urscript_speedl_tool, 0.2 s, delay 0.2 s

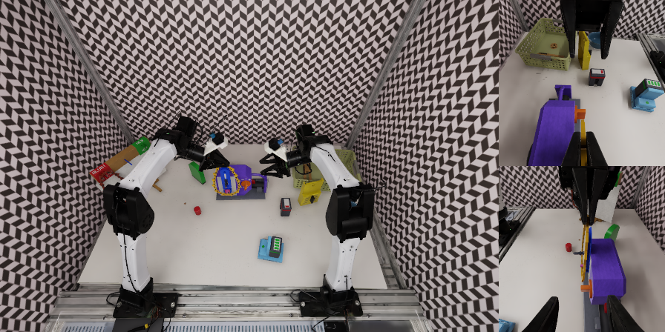R 50 640 515, -92 40 -1, -1 0 100, 48. L -89 631 525, 87 50 -1, 2 -7 -100, 4. Camera 878, 0 78 63, 100 0 0

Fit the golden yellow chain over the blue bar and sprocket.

speedl(in_tool([0.000, 0.000, 0.000, 0.00, 0.00, 0.00]), a=5) # right
rq_move(125) # right
speedl(in_tool([0.004, 0.005, -0.003, 0.00, 0.00, 0.00]), a=5) # left
rq_move(255) # left
